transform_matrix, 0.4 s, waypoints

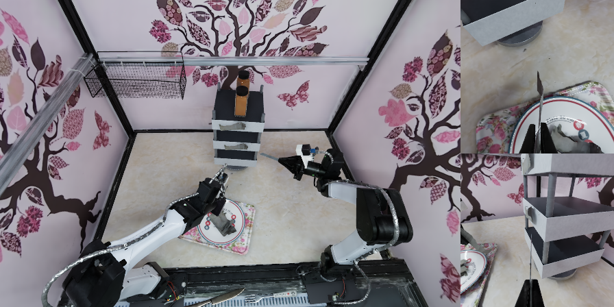R 372 -186 200, 44 90 -6, 90 -44 2, 2. L 275 78 126, 61 -37 -70, -58 -81 -8, 6. Camera -112 80 870, 62 -7 -78, -9 -100 2
right matrix: 0.012 0.899 0.438 0.372 0.063 -0.438 0.897 -0.186 0.998 0.017 -0.062 0.200; gripper: 0.002
left matrix: 0.541 -0.580 0.609 0.275 -0.455 -0.811 -0.368 0.078 0.707 -0.078 -0.703 0.126; gripper: 0.006

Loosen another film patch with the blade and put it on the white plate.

right matrix: 0.061 0.885 0.462 0.383 0.059 -0.465 0.883 -0.177 0.996 -0.026 -0.080 0.200; gripper: 0.000
left matrix: 0.631 -0.708 0.318 0.223 -0.651 -0.706 -0.280 0.103 0.423 -0.030 -0.906 0.119; gripper: 0.000
